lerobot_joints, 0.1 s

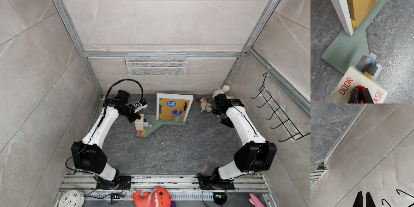R joints 0 89 84 -79 47 -45, 285 -429 244, 6 -74 -67, 65 -48 59, 7. L joints -11 89 85 -63 25 43, 333 164 229, 26 -49 -83, -87 -50 2, 6. Camera -120 63 901, 64 0 -77, 0 -100 0
{"right_j1.pos": 0.2, "right_j2.pos": 89.2, "right_j3.pos": 84.1, "right_j4.pos": -79.2, "right_j5.pos": 47.2, "right_j6.pos": -44.7, "right_grip.pos": 8, "left_j1.pos": -11.5, "left_j2.pos": 89.2, "left_j3.pos": 85.1, "left_j4.pos": -63.3, "left_j5.pos": 25.0, "left_j6.pos": 43.3, "left_grip.pos": 6}

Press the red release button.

{"right_j1.pos": 0.2, "right_j2.pos": 89.2, "right_j3.pos": 84.1, "right_j4.pos": -79.2, "right_j5.pos": 47.2, "right_j6.pos": -44.7, "right_grip.pos": 7, "left_j1.pos": -11.6, "left_j2.pos": 90.4, "left_j3.pos": 91.7, "left_j4.pos": -68.2, "left_j5.pos": 25.0, "left_j6.pos": 43.1, "left_grip.pos": 5}
